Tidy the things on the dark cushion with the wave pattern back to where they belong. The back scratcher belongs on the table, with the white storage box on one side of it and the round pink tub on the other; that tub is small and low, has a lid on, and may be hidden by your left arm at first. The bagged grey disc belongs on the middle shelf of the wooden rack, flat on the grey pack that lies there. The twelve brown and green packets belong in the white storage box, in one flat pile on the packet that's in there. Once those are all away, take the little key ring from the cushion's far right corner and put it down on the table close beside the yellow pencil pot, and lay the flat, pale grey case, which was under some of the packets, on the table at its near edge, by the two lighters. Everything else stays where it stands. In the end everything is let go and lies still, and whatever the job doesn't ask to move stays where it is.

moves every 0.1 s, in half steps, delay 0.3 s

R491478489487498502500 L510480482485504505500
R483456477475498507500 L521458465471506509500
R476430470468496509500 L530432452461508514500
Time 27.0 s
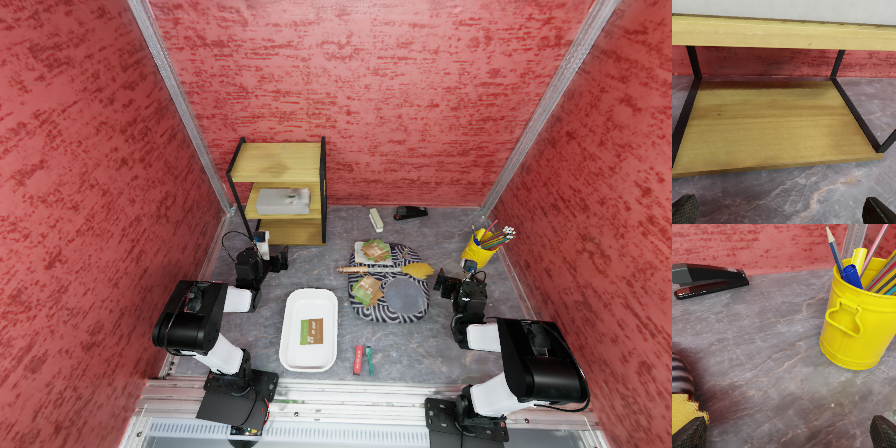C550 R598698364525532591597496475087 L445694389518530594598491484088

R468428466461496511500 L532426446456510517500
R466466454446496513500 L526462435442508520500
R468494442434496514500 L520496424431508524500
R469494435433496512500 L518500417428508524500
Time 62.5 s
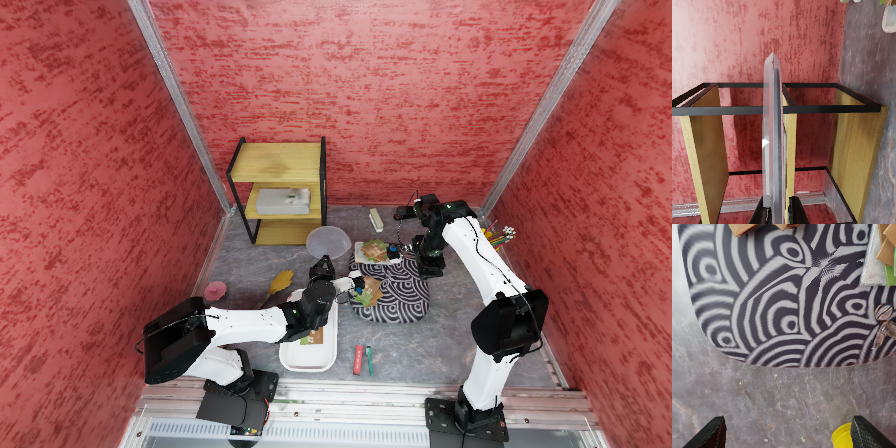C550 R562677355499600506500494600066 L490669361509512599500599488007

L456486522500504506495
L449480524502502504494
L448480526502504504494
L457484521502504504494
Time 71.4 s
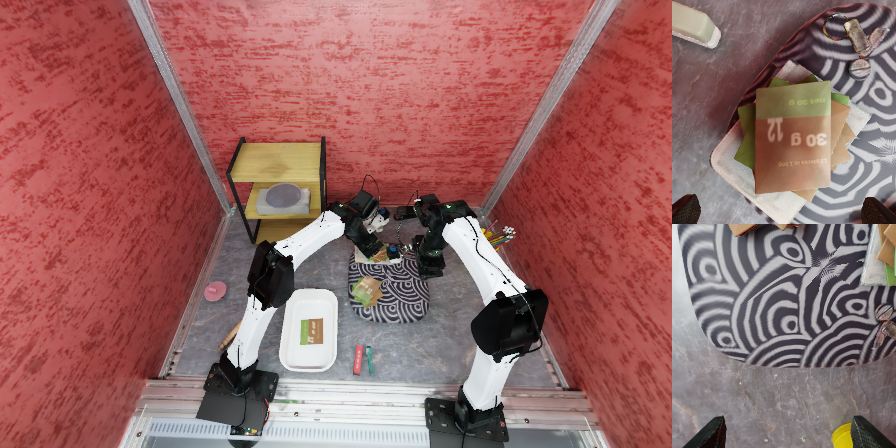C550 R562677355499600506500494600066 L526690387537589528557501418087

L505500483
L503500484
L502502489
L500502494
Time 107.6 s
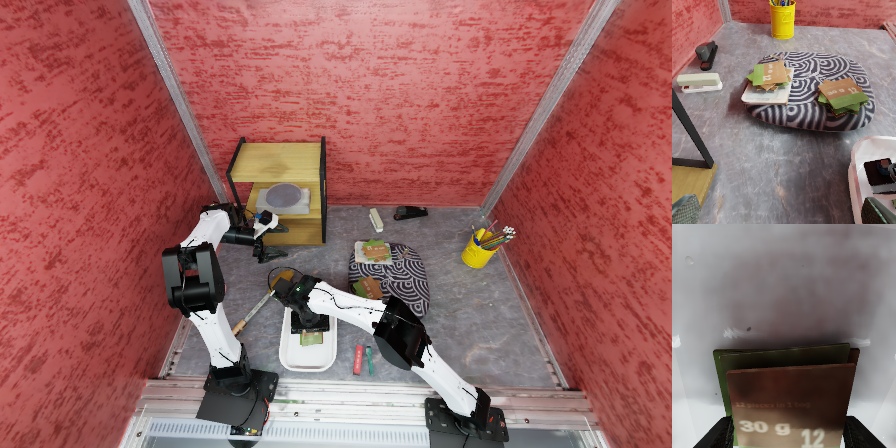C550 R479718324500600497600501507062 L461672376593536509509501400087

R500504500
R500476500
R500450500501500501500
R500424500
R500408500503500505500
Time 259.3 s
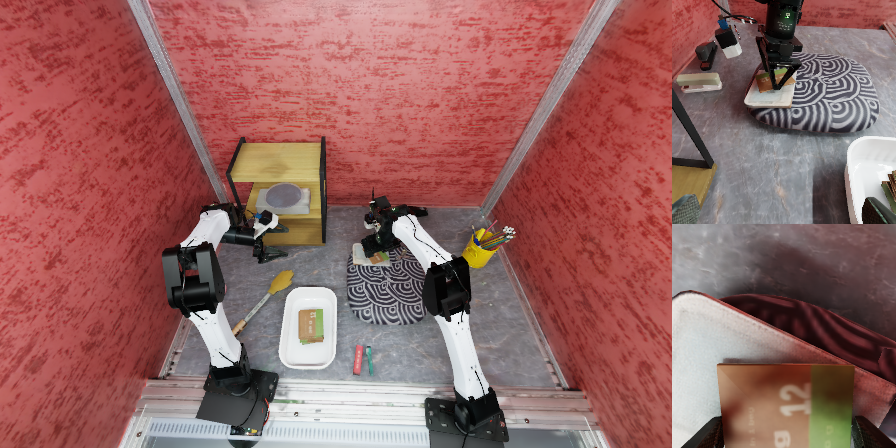C550 R534707390487598517592505539067 L461672376593536509509501400087

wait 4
R500478500
R500458500
R500440500503500500490
R500440497
R487464472499502499490
R472478453497504497490
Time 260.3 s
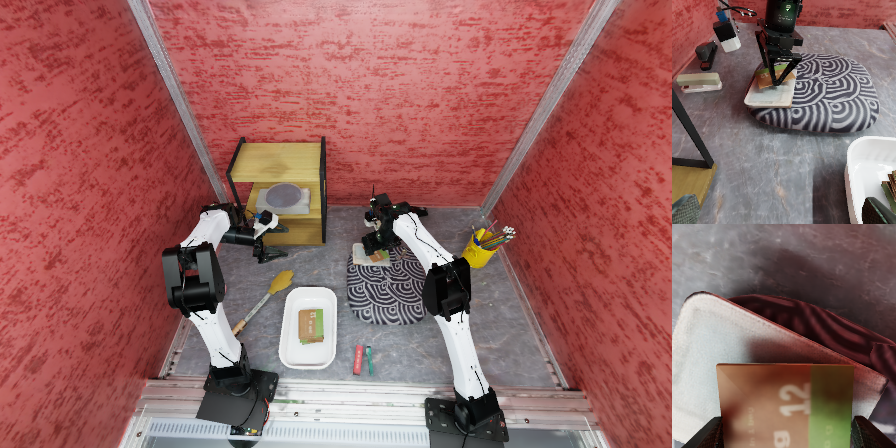C550 R534702390487597519592505539067 L461672376593536509509501400087

R459498434497508497490
R440480435506510500490
R450464463513510504490
R450458475517514505490
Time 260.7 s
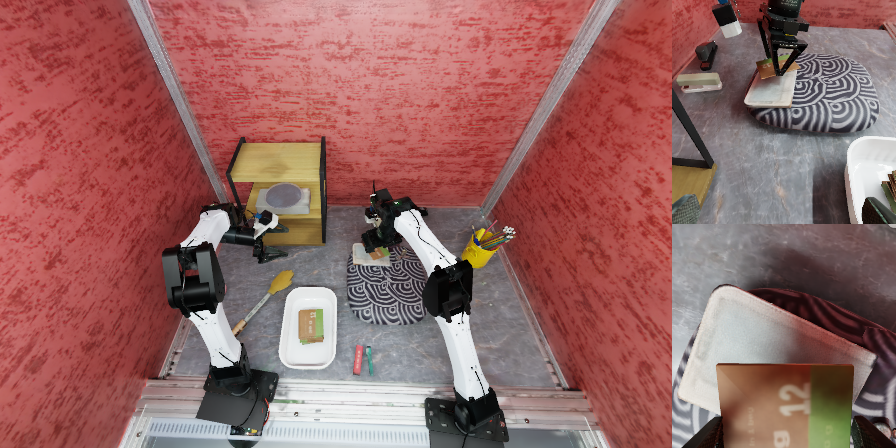C550 R533698386488598516592505538067 L461672376593536509509501400087

R453468472516518503490
R469480475513516501490
R459480468513516501490
R450478463514516502490
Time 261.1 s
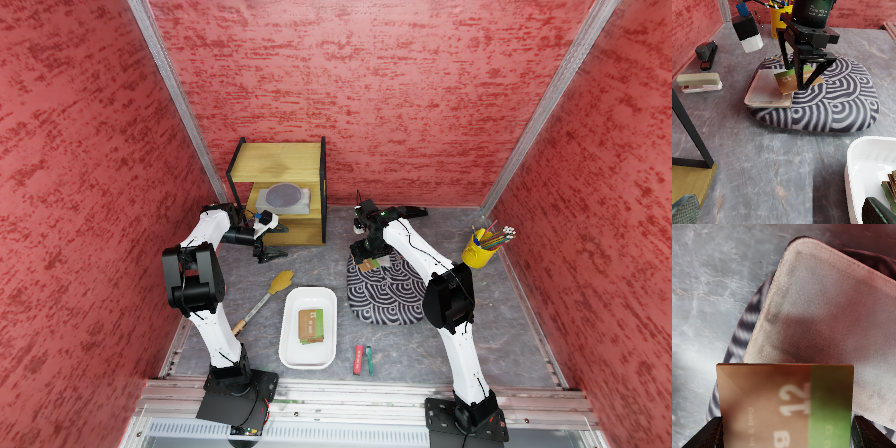C550 R523697376488598516593505537067 L461672376593536509509501400087

R463476472511514502490
R457474467511514502490
R454474464513516504490
R467478471511516502490
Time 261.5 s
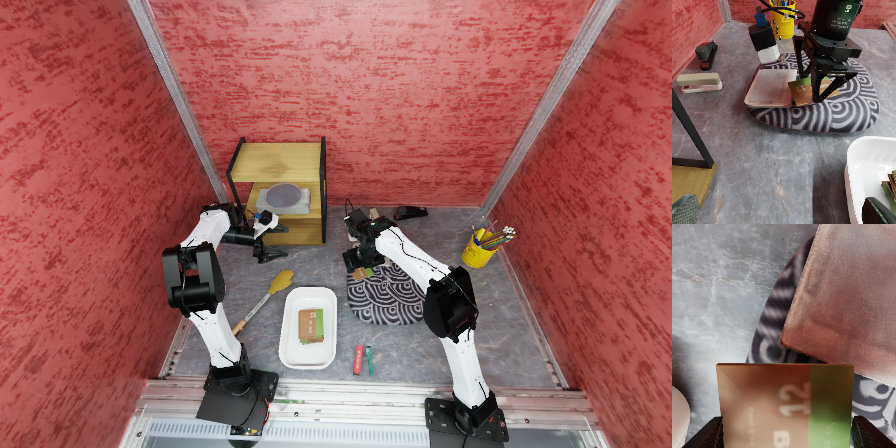C550 R517699368490598517594504533067 L461672376593536509509501400087

R460478461511516502490
R454476459511518502490
R467478471511516502490
R460478464511516502490
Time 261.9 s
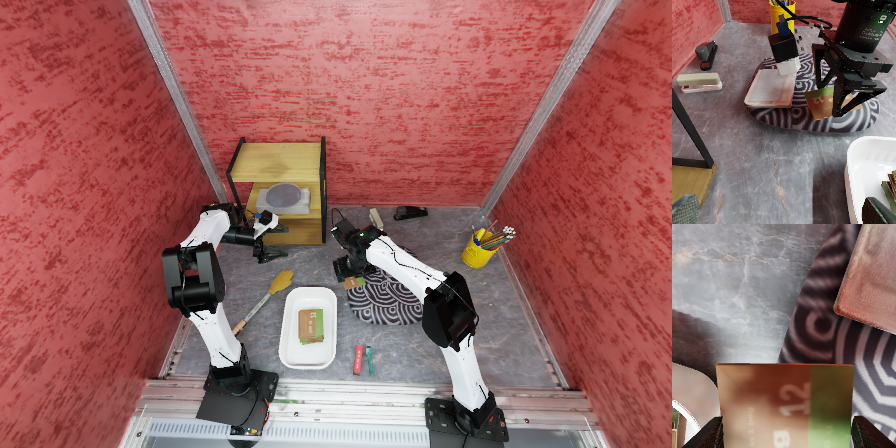C550 R510699361491598518596503529067 L461672376593536509509501400087

R459480458511518502490
R470478471510516501490
R462478461510516501490
R458478457510516501490
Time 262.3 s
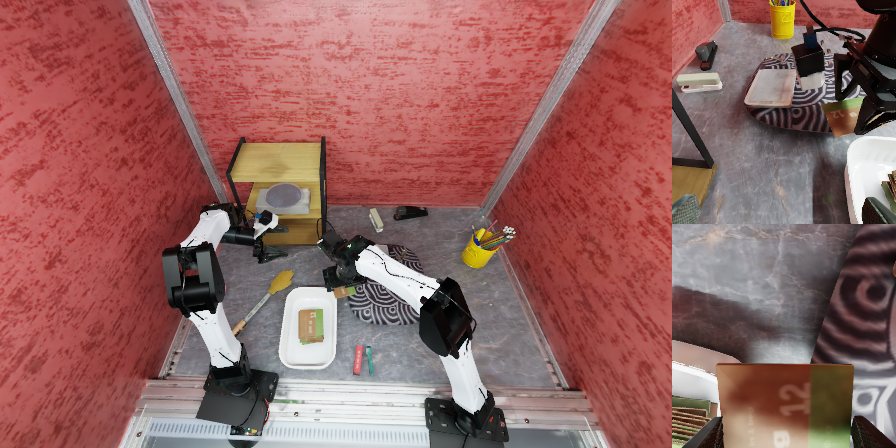C550 R503699353492598519597502525067 L461672376593536509509501400087

R470478471510516501490
R462480461510516501490
R458482460510518501490
R469482472510516501490
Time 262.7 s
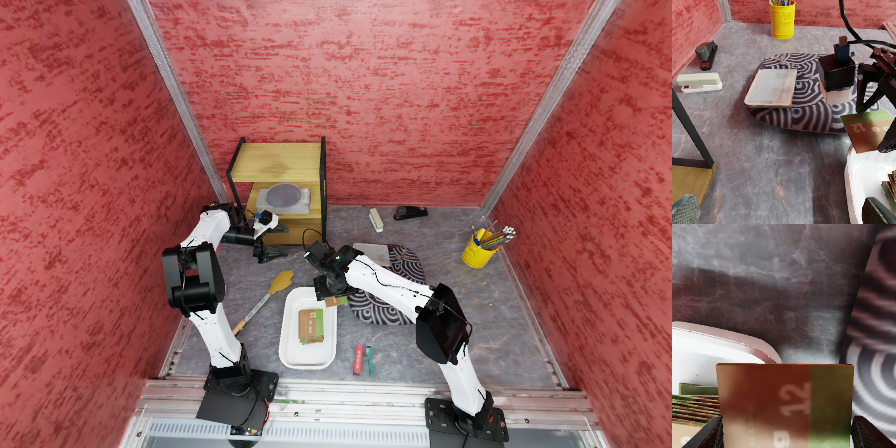C550 R496699345494598521598502521067 L461672376593536509509501400087

R460486464508516500490
R460496461508518497490
R469500472507516495490
R470510468505514494490
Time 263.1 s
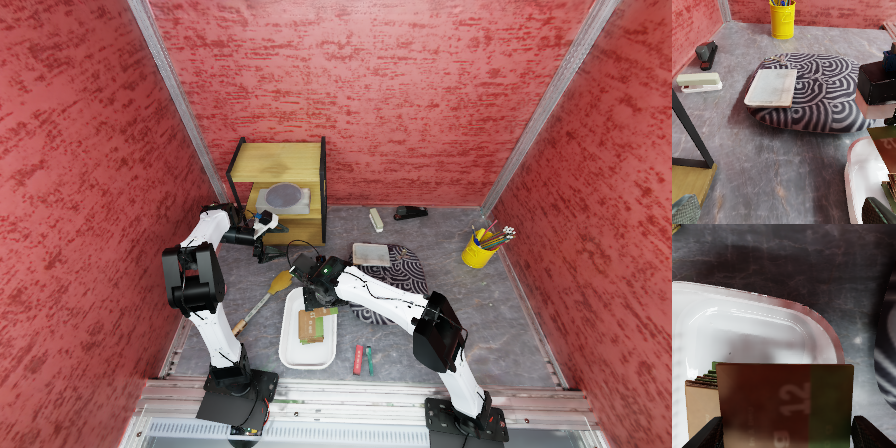C550 R489697338493597523598503517067 L461672376593536509509501400087

R477514472504514493490
R479512476505514494490
R485508487507512495490
R493514493507510495490
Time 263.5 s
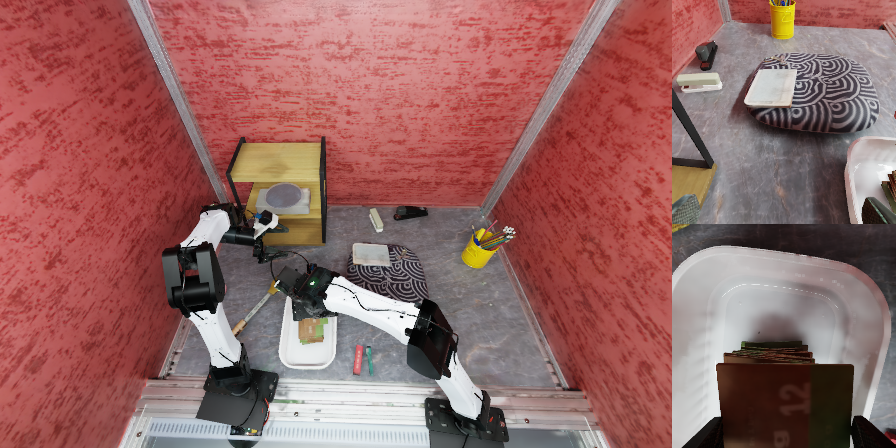C550 R482697331494597524599503514066 L461672376593536509509501400087

R497520503507510495490
R499526507507508495490
R499530507507506495490
R500534506505504494490
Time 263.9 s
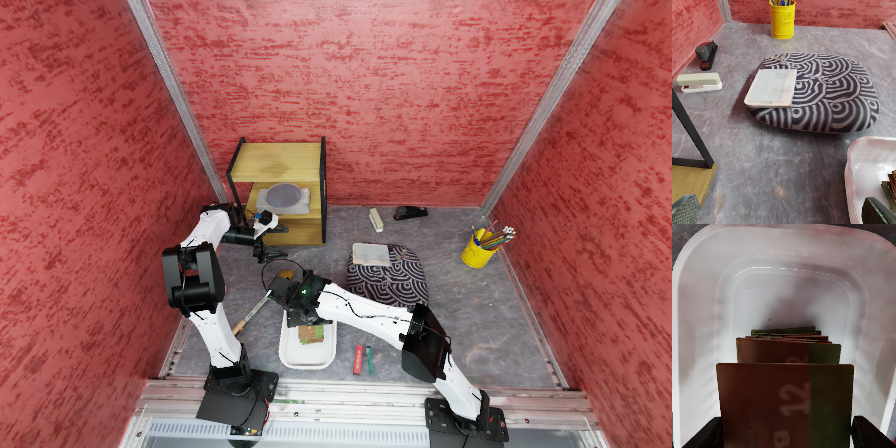C550 R479698327495597524599502510066 L461672376593536509509501400087

R500534506505504494490
R500534506505502494490
R500532506507502495490
R500526506507502495490
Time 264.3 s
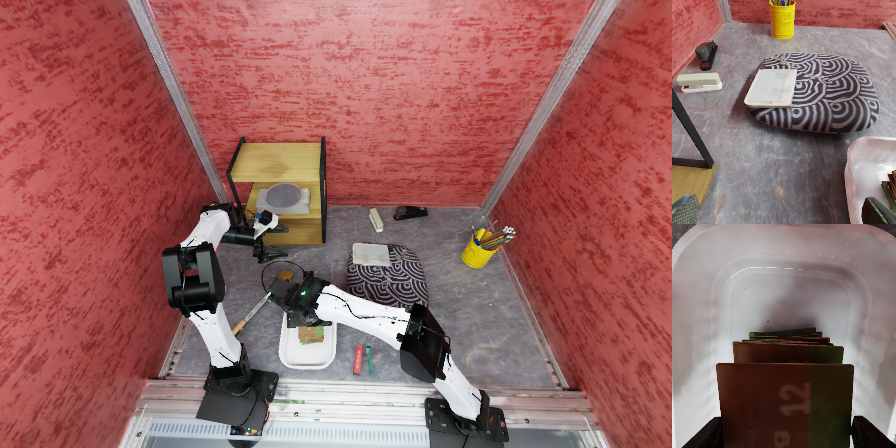C550 R479700327496597524600502508066 L461672376593536509509501400087

R499520507507502495490
R499514507505502497490
R502512507507502495490
R502514507505502494490
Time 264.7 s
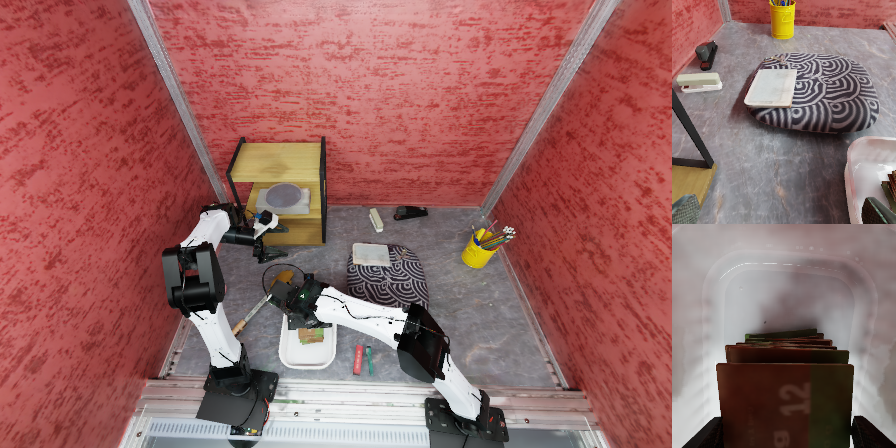C550 R479703327496597524600502508066 L461672376593536509509501400087

R503514505505502494490
R503512505504502496490
R502506504
hold
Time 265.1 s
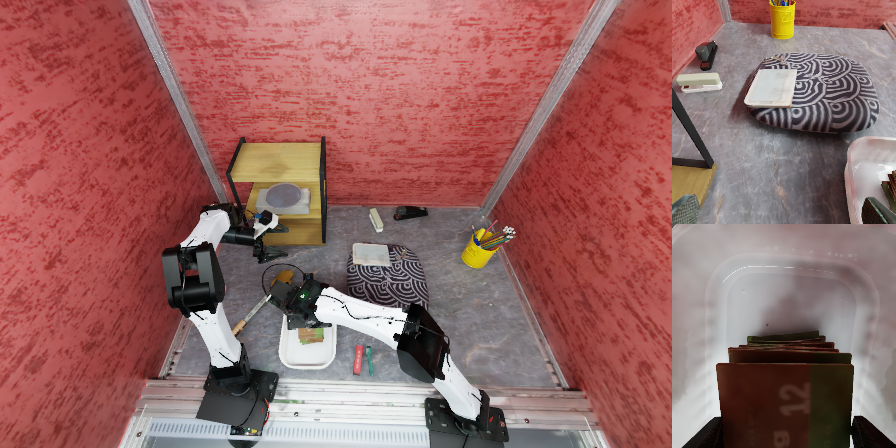C550 R479703327496597525600502508066 L461672376593536509509501400087

hold
hold
hold
hold
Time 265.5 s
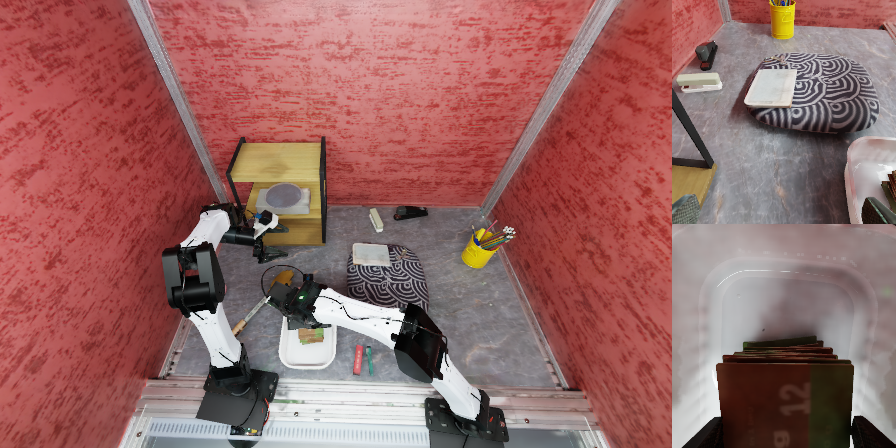C550 R479704328498596527600500508066 L461672376593536509509501400087

R500502497500500500514
R499502499500500500514
R499500499500500500510
hold
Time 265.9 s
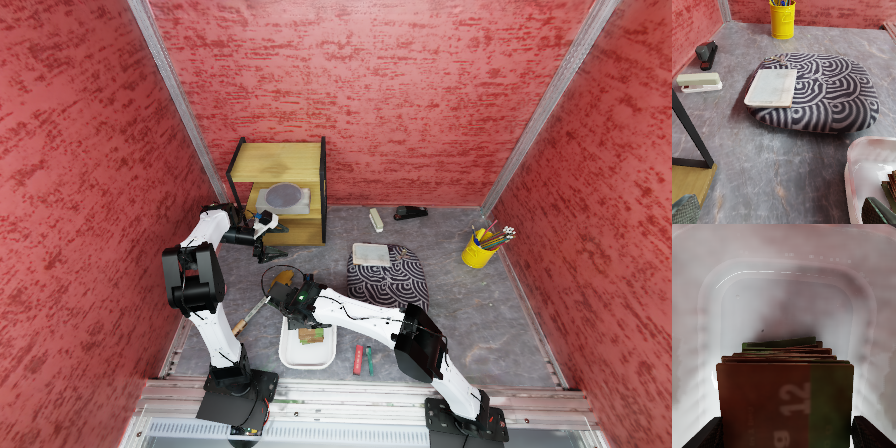C550 R479704328498596527600500507068 L461672376593536509509501400087

hold
hold
R504474504500500500495
R510448506500500500495
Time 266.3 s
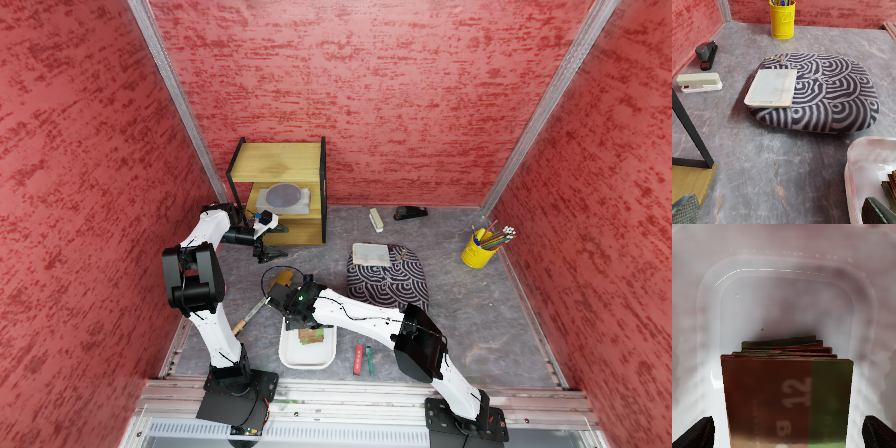C550 R479704328498596527600500507079 L461672376593536509509501400087

R534446522
R559456536504500501500
R567470536
R572462545507498504500
R561454552510496509500
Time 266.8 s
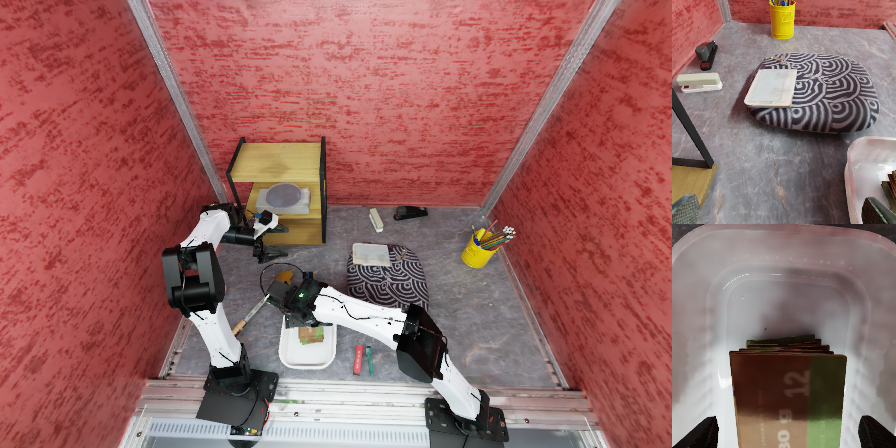C550 R480702328499596527600499507074 L461672376593536509509501400087

R557458548510494509500
R561460552510494509500
R563464553513492509500
R559466548512492508500
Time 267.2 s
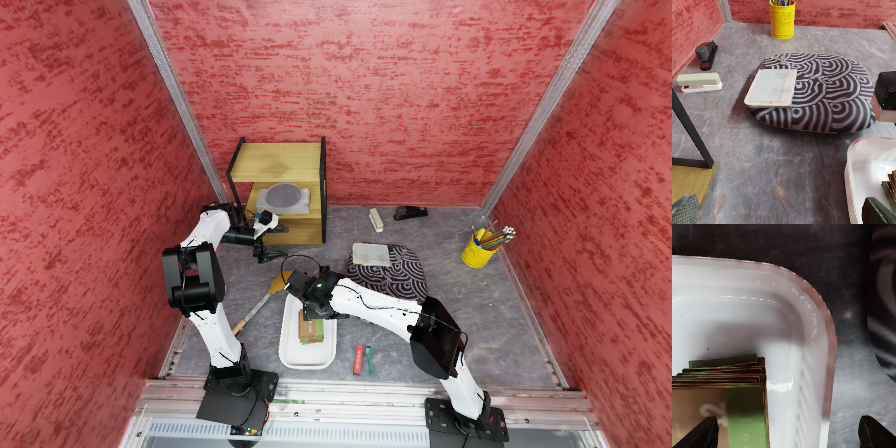C550 R493702334502596527600496505074 L461672376593536509509500400087

R560464550512492508500
R560464553513492509500
R558466549510492509500
R562466550510492509500
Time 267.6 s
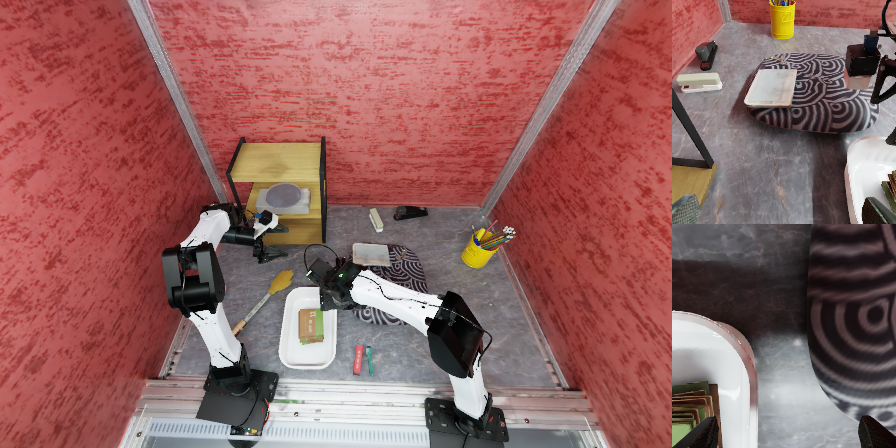C550 R504701341502596529600496505074 L461672376593536509509500400087

R560466550512492511500
R554468545510490509500
R555468544510490509500
R555468546512488511500
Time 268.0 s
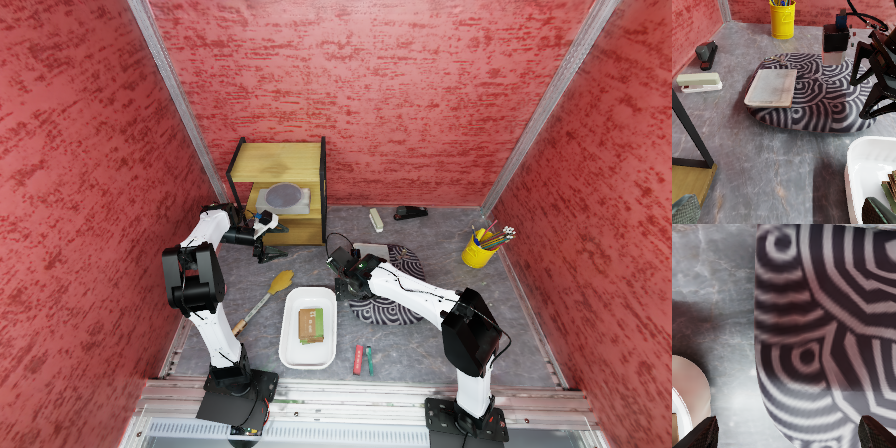C550 R516700349503595532600496504074 L461672376593536509509500400087

R553470542510490509500
R555468546512490511500
R555466549512490511500
R552468544512488511500
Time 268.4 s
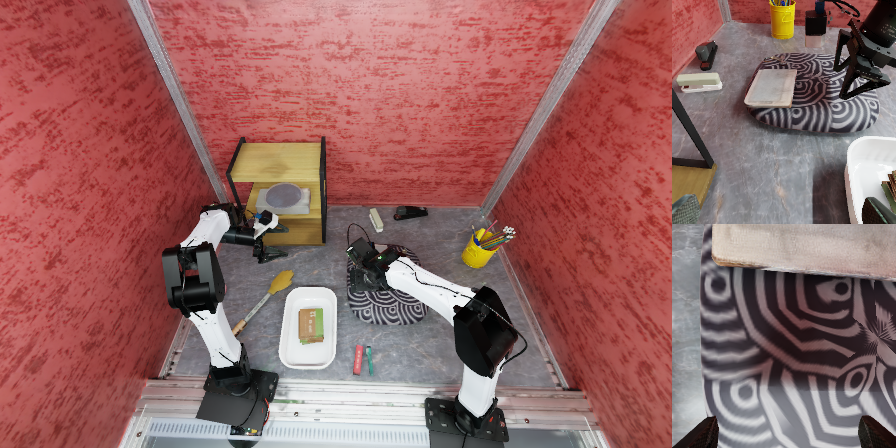C550 R527700355503594534600496504074 L461672376593536509509500400087

R555468546512488511500
R555468546513488509500
R549466544513488509500
R552466544513488509500
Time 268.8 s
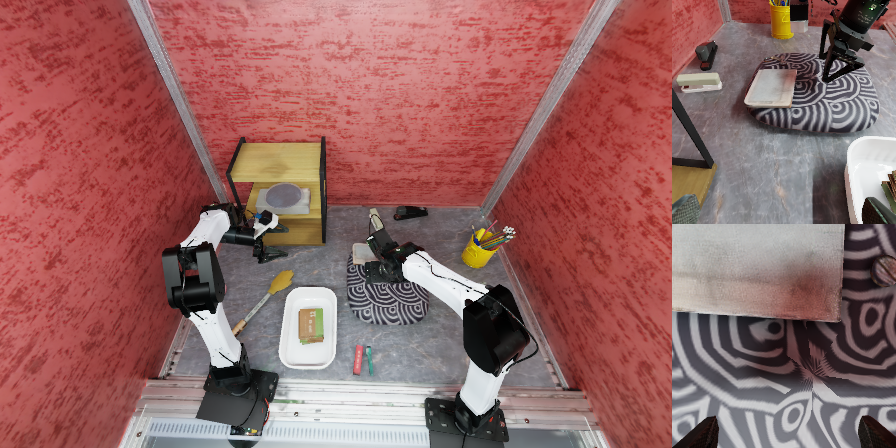C550 R539700363502593536600496504074 L461672376593536509509500400087

R548466543513488509500
R543468541512488508500
R532468534512488508500
R520474531512488508500
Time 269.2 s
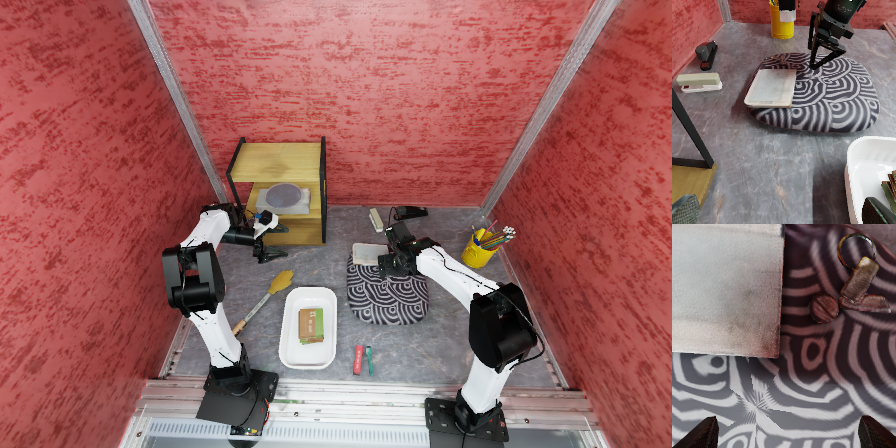C550 R549700369501593537600497505074 L461672376593536509509500400087

R512478529512490508500
R509482529512490508500
R509486526509492508500
R507490525507492507500
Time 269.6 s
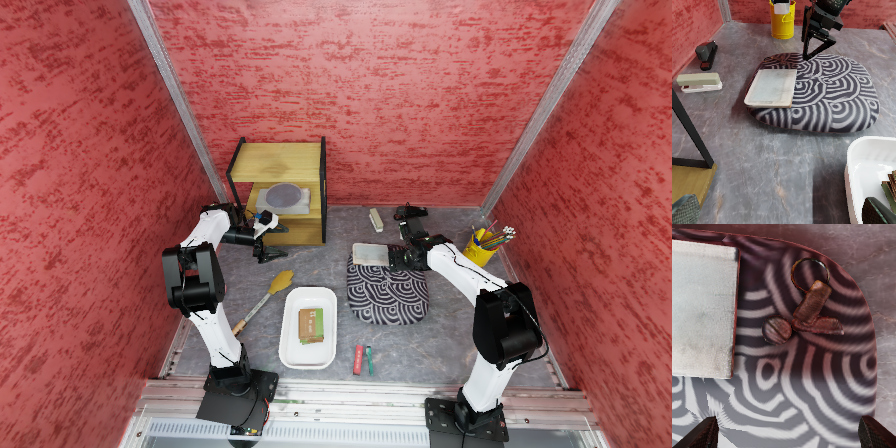C550 R557699373501592539600497506074 L461672376593536509509500400087

R507492522507494507500
R504494522507494507500
R506492524507494507500
R503492521507494507500
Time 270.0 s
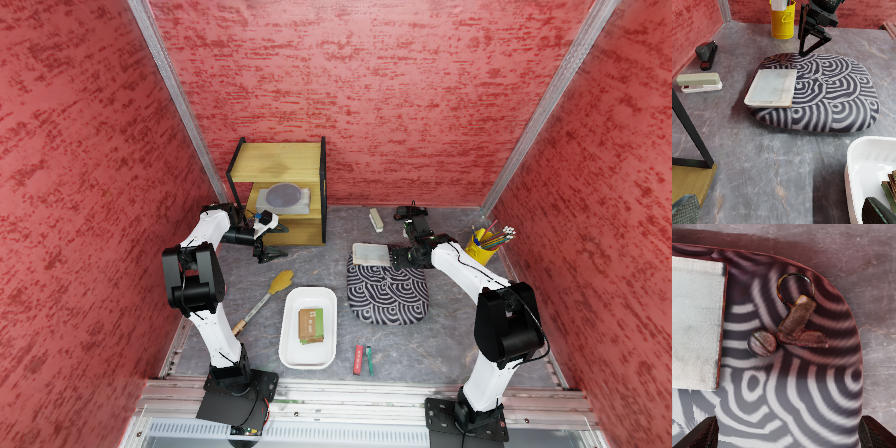C550 R560699375500591541600497506074 L461672376593536509509500400087

R498492517505494507500
R495488514506494508500
R494486513506494508500
R494486513507494507500
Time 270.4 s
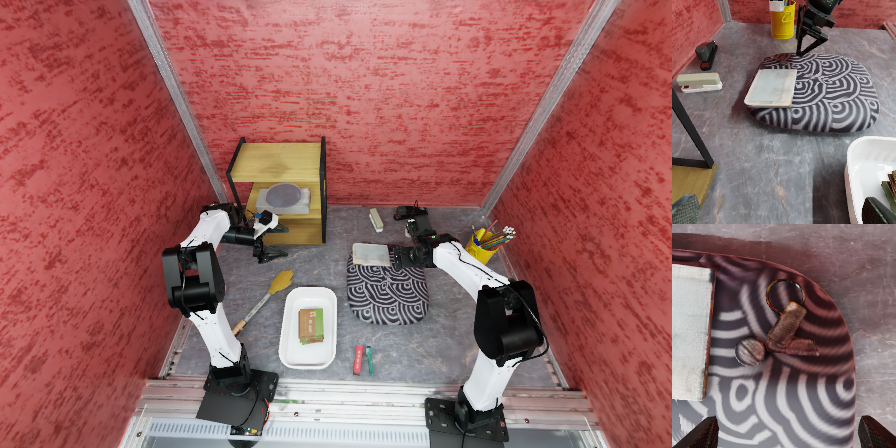C550 R561700376500591541600497506074 L461672376593536509509500400087

R494486513506494505500
R494486510506496505500
R496488507504496504500
R496488507
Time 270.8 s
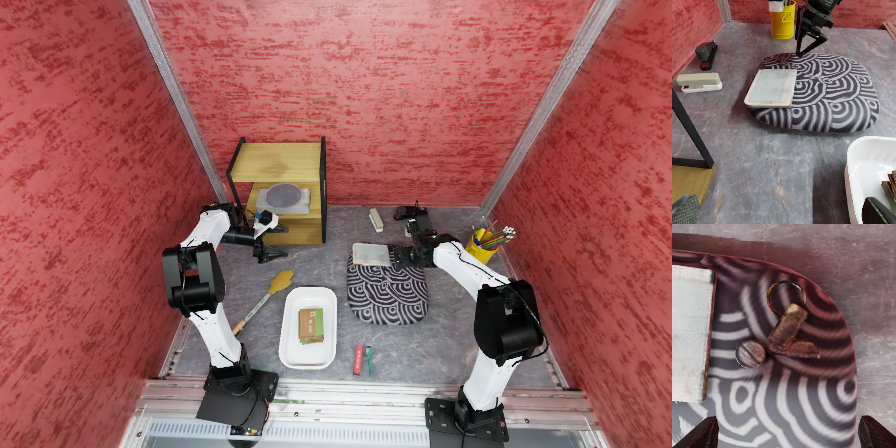C550 R561700377499591541600498507074 L461672376593536509509500400087

R499490504
R499490504
R500490503
R500492503
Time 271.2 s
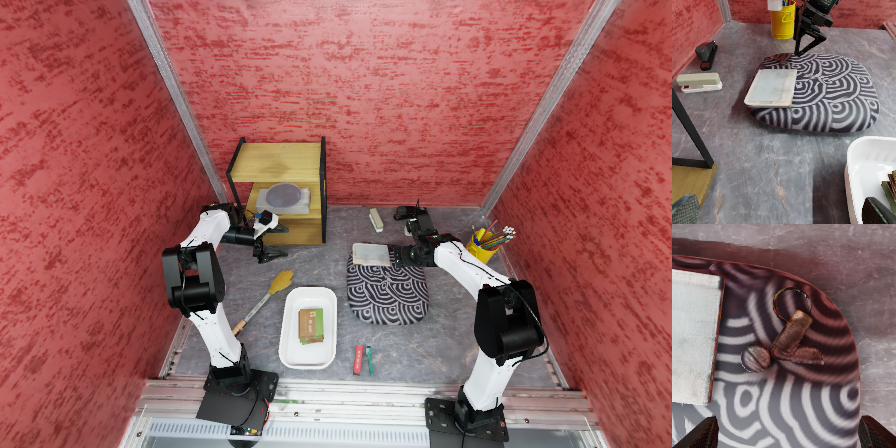C550 R561700378496591542600500509074 L461672376593536509509500400087

R500494500
R500496500
R500496500
R500496500
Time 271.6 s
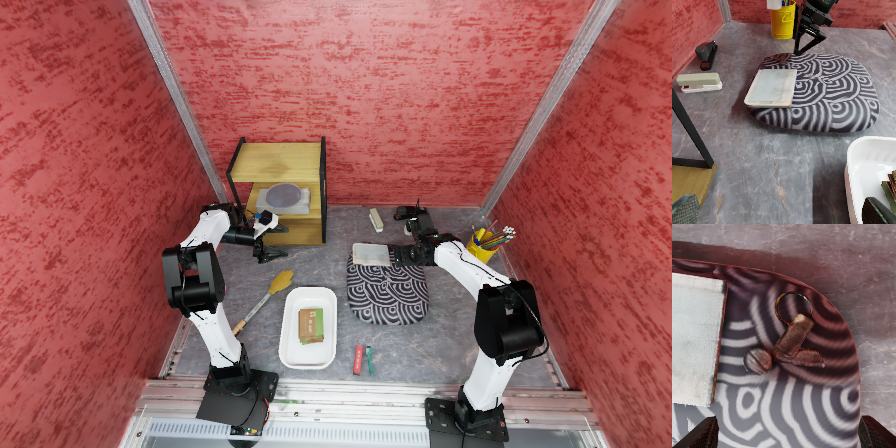C550 R561699378496590543600500510074 L461672376593536509509500400087

R500496500
R500496500
R500496500
R500496500
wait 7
R498514517499506507500
R496526531498512511500
R498528533496512513500
R498548533494512513500
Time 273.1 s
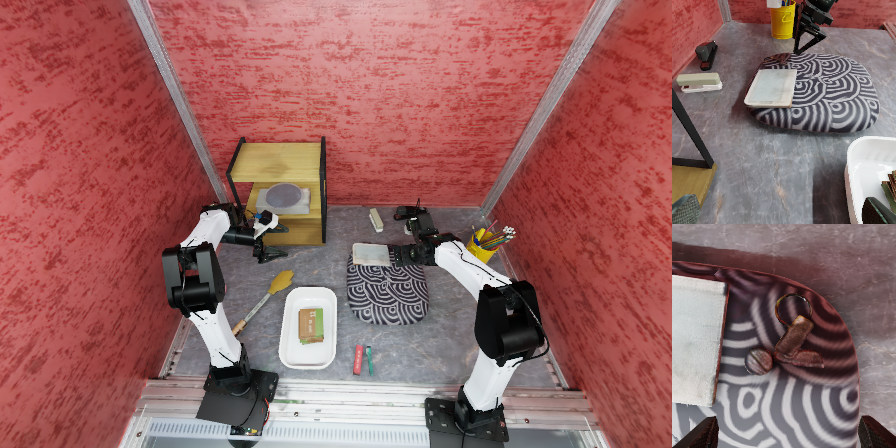C550 R560698378496590543600500510074 L461672376593536509509500400087

R497558524492510512500
R497556524492510512500
R497544519495508509500
R497540516496506507500
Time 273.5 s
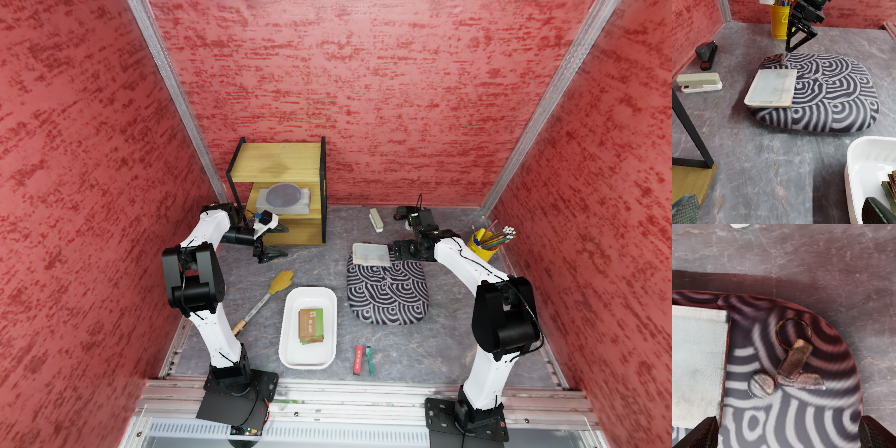C550 R560698383493589545600505505074 L461672376593536509509500400087

R498540511496504504500
R499544510495502503500
R500550508493502502500
R500552508493502502500
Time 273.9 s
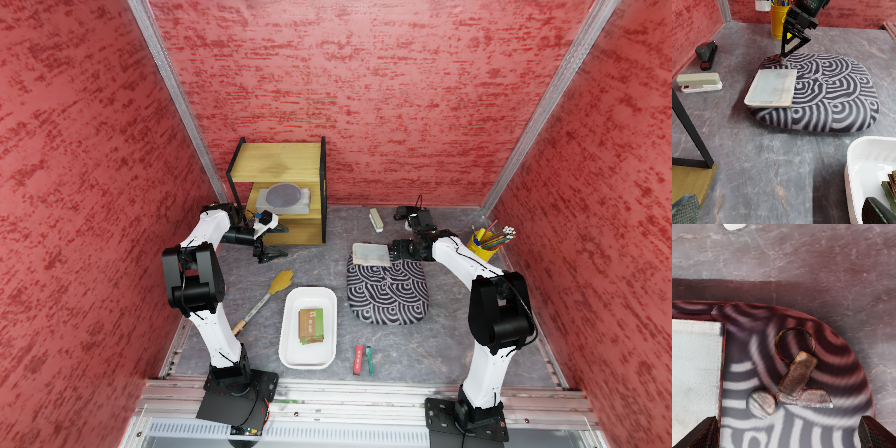C550 R560701385491589545600509502074 L461672376593536509509500400087

R500550508494502500500
R500546506494502500500
R501540501494502500500
R503538500493502502500
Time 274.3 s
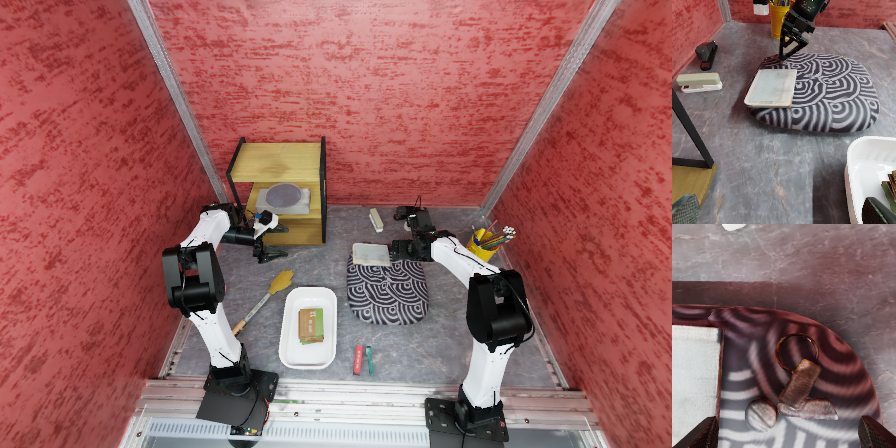C550 R559703386491589545600509502074 L461672376593536509509500400087

R503538497493502502500
R503538497492502500500
R503540497492502500500
R503536497492502500500
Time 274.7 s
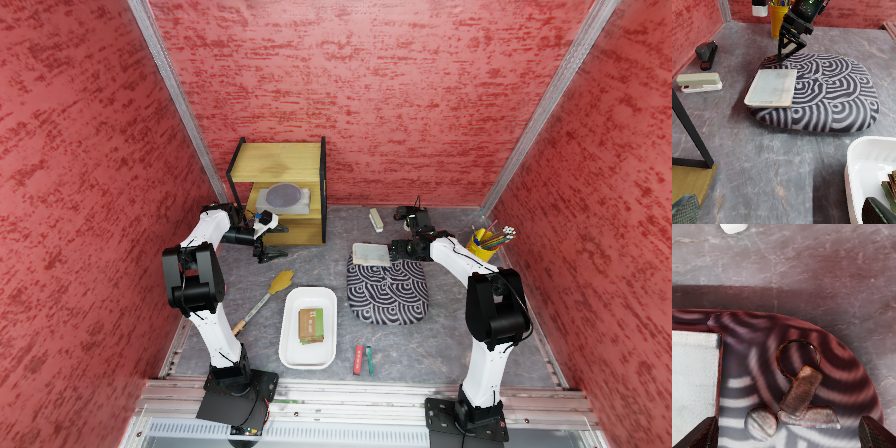C550 R559704387491588546600509502074 L461672376593536509509500400087

R503524497
R501508499
R500504497
R500504497
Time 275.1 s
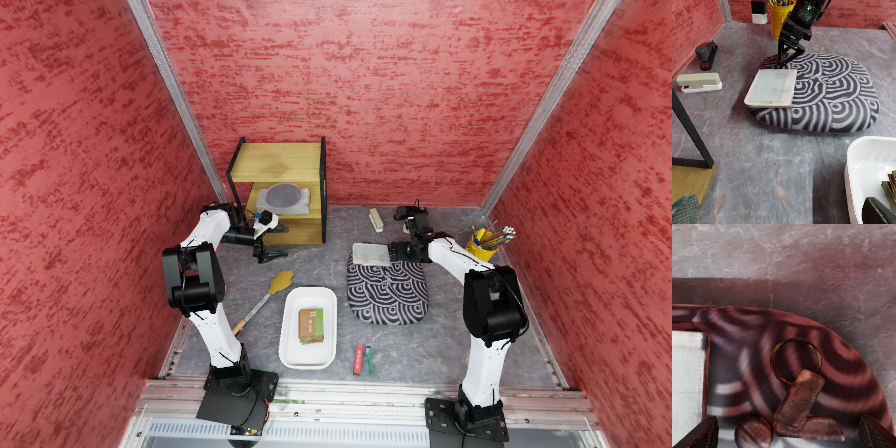C550 R559708387491590543600509501074 L461672376593536509509500400087

R500504497
R500504497
R500504497
R500504497
R500504497
R500504497
R500504497
R500504497
R500504497
R500504497
R500504497
R500504497
R500504497
hold
R501498496500500497500
R501494493500500494500
R501498493500500494500
R502502491
R504502493
R505500491
R505498491
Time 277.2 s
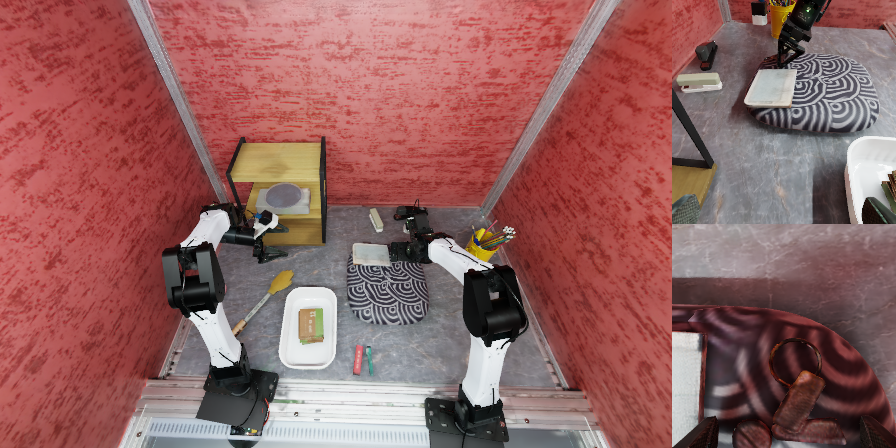C550 R559708387491590543600510501074 L461672376593536509509500400087

R505498491
R504498490
R504498490
R504498490
R504498490
R502498491
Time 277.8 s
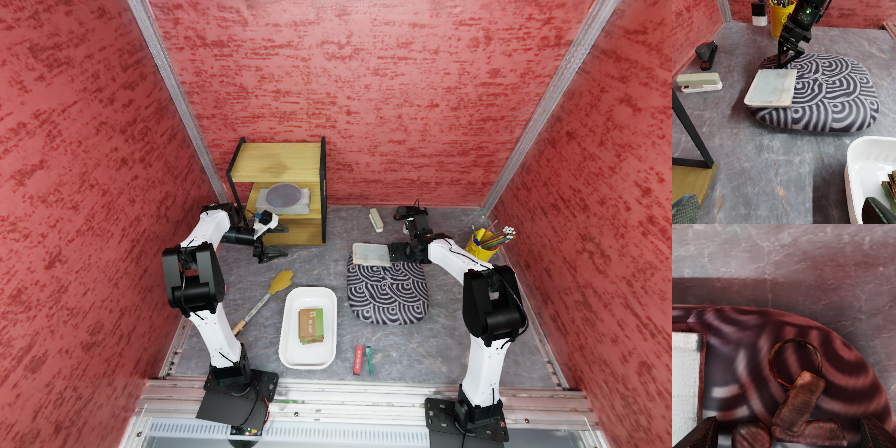C550 R559709387491589544600509501074 L461672376593536509509500400087

R502498491
R502498491
R502498494499500499471
R501498496499500499471
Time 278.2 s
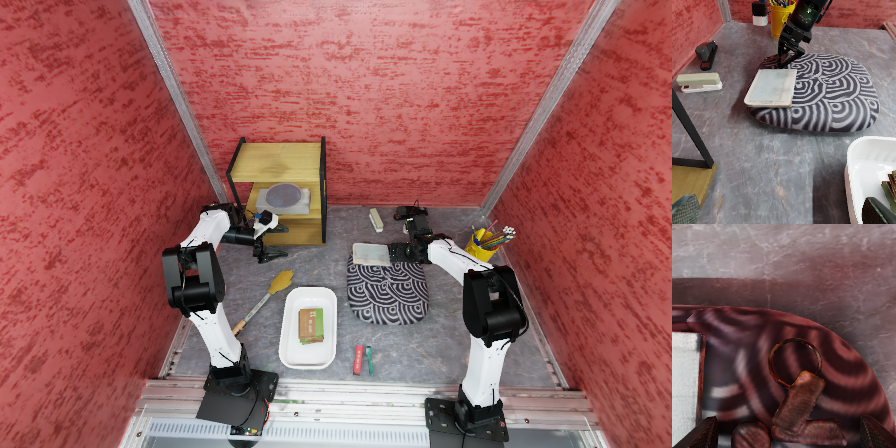C550 R560709387492589544600509501074 L461672376593536509509500400087

R497500497499498501484
R494500500500498503487
R493498502500498503487
R494498500500498503487
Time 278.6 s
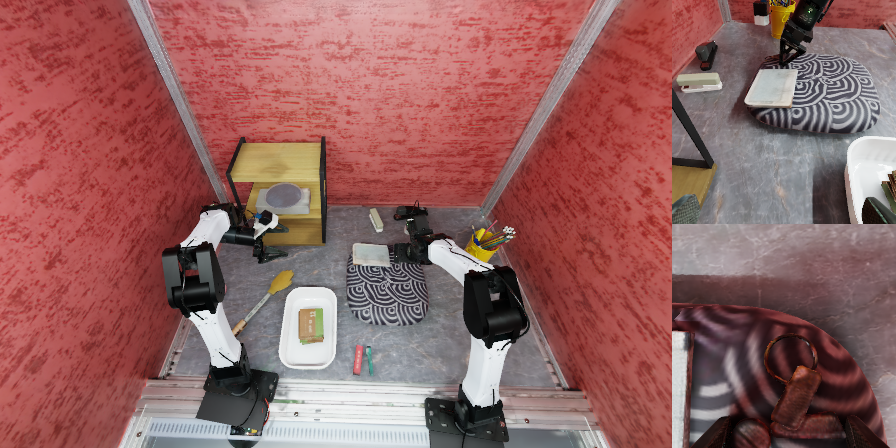C550 R561709386495590543600506499059 L461672376593536509509500400087

R494498500
R493498502
R493498502
R495498503
R495498503
R496498502
R496498502
R495498503
R497498503
R497498503
R497498503
R497498503
R499498504
R499498504
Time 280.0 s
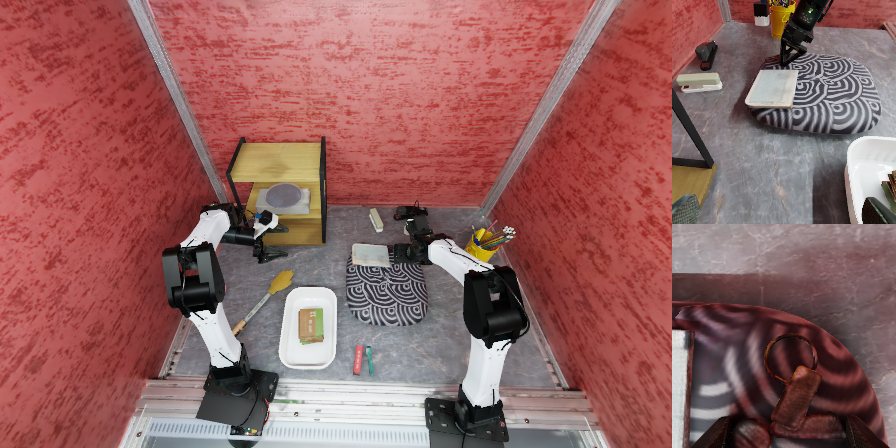C550 R560709386494590543600507500059 L461672376593536509509500400087

R499498504
hold
R500498503
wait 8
R502498507
R505498510
R509498514
R511498518
R512500516
R511502518
R514486515
R515466513
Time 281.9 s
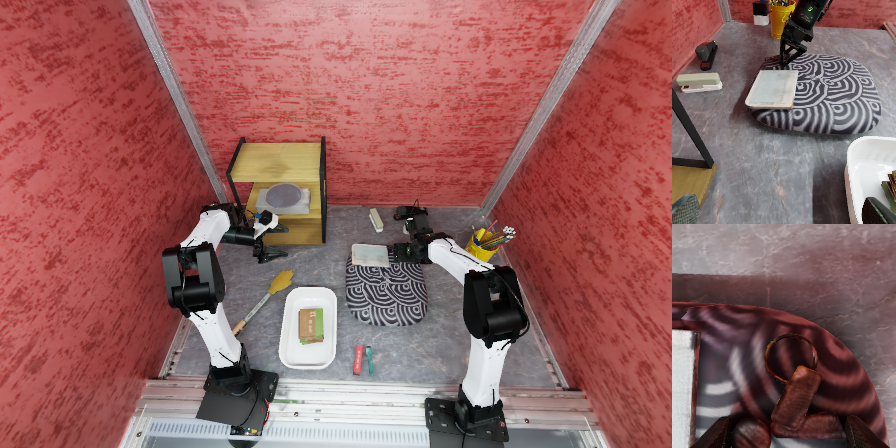C550 R559708386492590542600508501059 L461672376593536509509500400087

R523446510501504496490
R533434505502504494490
R560448489505496494490
R584462475507490493490
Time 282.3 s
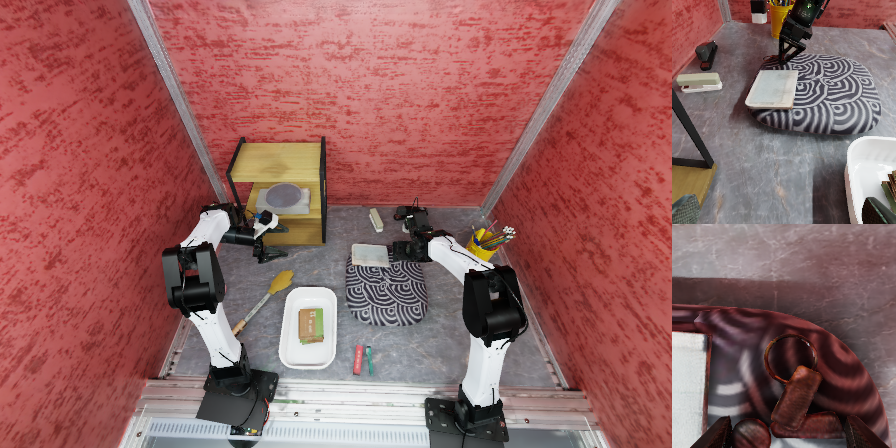C550 R559706387490590541600510502059 L461672376593536509509500400087

R599472467509482492490
R600482466511476491490
R567484482512478492490
R560486484514476491490
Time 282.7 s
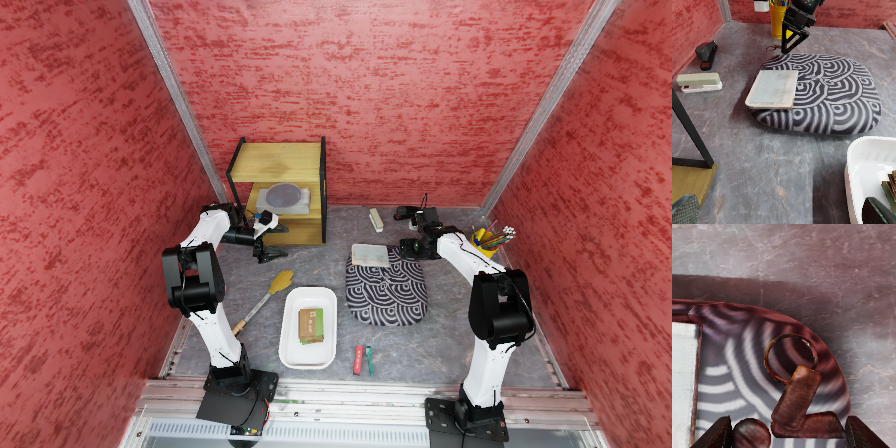C550 R566702384489591540599510505059 L461672376593536509509500400087

R567486485515474492490
R554482487515478492490
R570482485515478492490
R573484482516474491490
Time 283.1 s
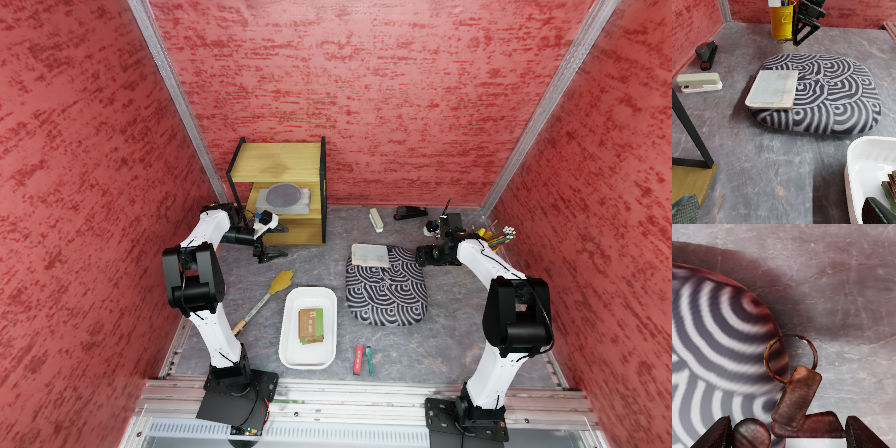C550 R577703379486591539599508515059 L461672376593536509509500400087

R556484485515478492490
R565488481515478492490
R570488479515474492490
R556488483512478492490
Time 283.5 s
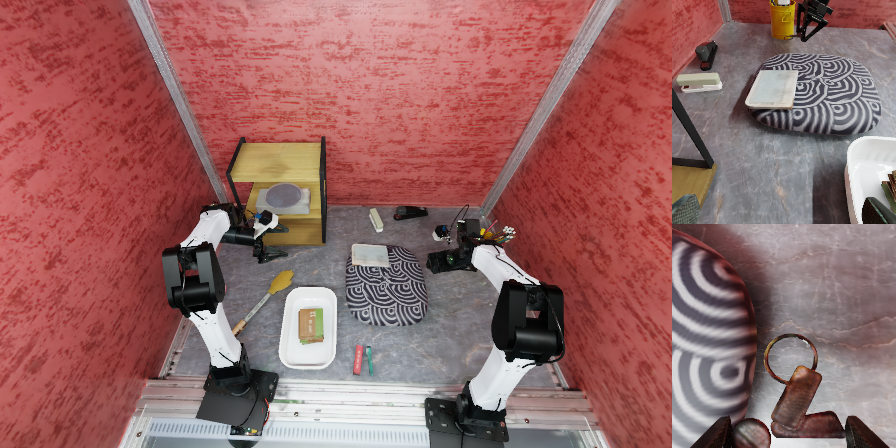C550 R587704374483590539597507525059 L461672376593536509509500400087

R565488478512476492490
R565492472509474492490
R551494473508476494490
R551504473505482494490
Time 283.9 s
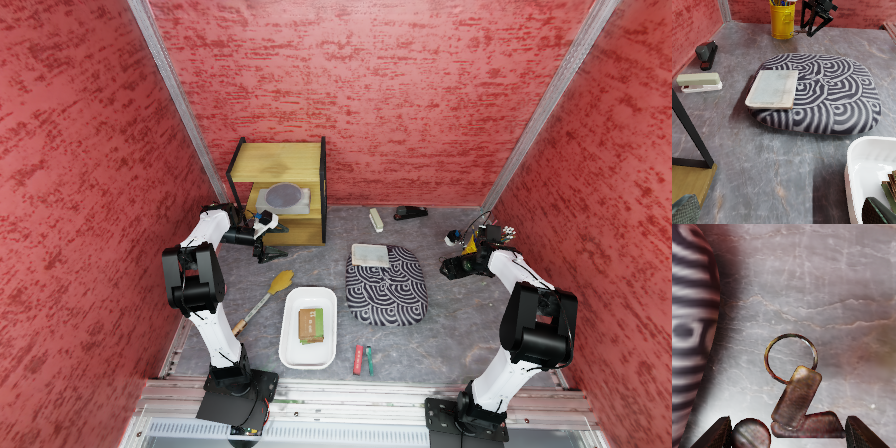C550 R597704371481589541594505533059 L461672376593536509509500400087

R543514476505482494490
R541520478504484496490
R536530481500488497490
R529536486499494499490
